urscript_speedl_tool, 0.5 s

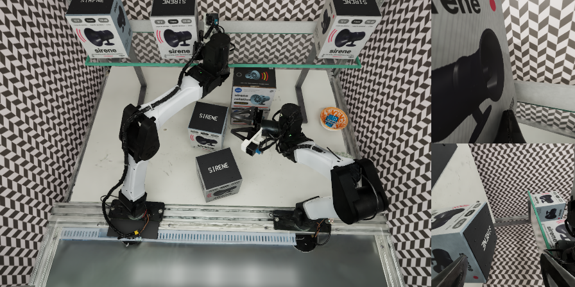R 68 701 438, -97 10 22, -6 -98 19, 75. L -46 557 704, -34 4 94, 93 16 33, 0. Camera 919, 0 89 46, 100 0 0

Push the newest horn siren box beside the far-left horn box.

speedl(in_tool([0.070, -0.142, -0.051, 0.07, 0.20, 0.10]), a=5) # right
rq_move(47) # right
speedl(in_tool([-0.013, -0.089, 0.039, -0.01, -0.01, 0.01]), a=5) # left
rq_move(255) # left
